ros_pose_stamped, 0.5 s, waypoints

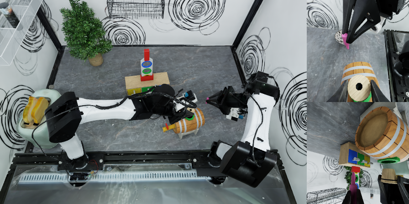R 203 -264 213, 42 62 -66, -84 55 -2, 10. L 167 -176 190, 16 -85 -51, -98 -20 3, 33. Camera -199 -8 881, 51 -2 -86, -2 -100 1
right_pose: {position: {x: 0.2026, y: -0.2635, z: 0.2133}, orientation: {x: -0.437, y: 0.801, z: 0.185, w: 0.365}}
right_gripper: {position: 0.0096}
left_pose: {position: {x: 0.1669, y: -0.1763, z: 0.1904}, orientation: {x: 0.678, y: -0.544, z: 0.374, w: 0.323}}
left_gripper: {position: 0.0331}

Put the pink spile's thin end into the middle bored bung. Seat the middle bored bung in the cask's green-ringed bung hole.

right_pose: {position: {x: 0.2026, y: -0.2635, z: 0.2133}, orientation: {x: -0.436, y: 0.801, z: 0.185, w: 0.365}}
right_gripper: {position: 0.0004}
left_pose: {position: {x: 0.1665, y: -0.1768, z: 0.1744}, orientation: {x: 0.676, y: -0.543, z: 0.380, w: 0.323}}
left_gripper: {position: 0.0225}
